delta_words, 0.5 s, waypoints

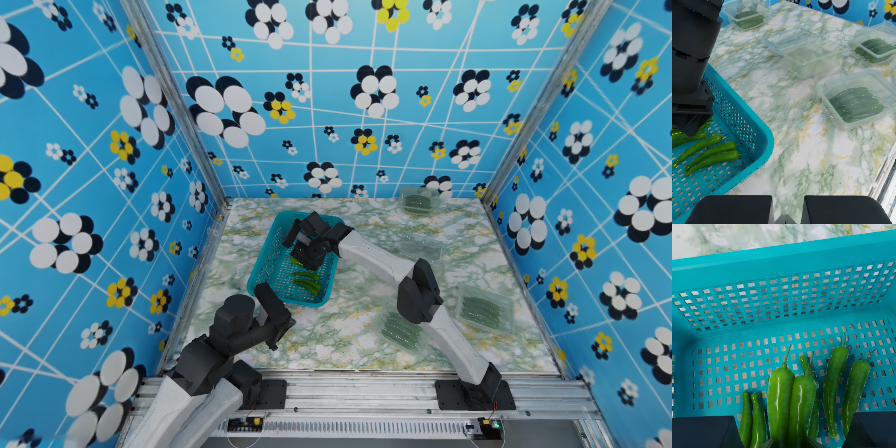R -97 803 490, -57 80 20, 32 -1 95, 24. L -119 701 255, 66 52 55, 63 1 -77, 0. Camera 875, -1 77 64, 100 1 0

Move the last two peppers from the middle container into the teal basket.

R right 3 down 13 near 10 tipnear 2 ccw 1 tipright 4 close 5 L left 1 away 1 tipaway 0
